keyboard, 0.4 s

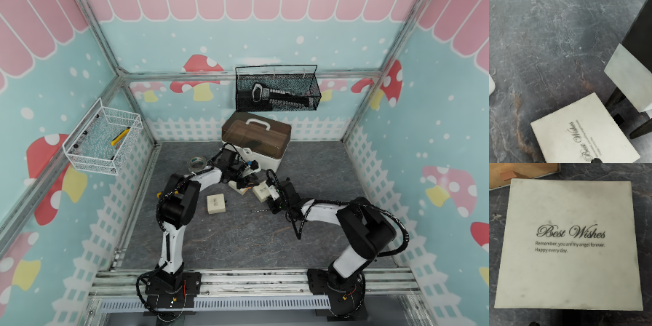R 131 859 461, -36 75 55, 84 0 55, 32. L 58 797 524, 86 51 5, 7 -2 -100, 26. Camera 887, 0 78 62, 100 -1 0

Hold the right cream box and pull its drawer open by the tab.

R> a1 f2 w1 x4
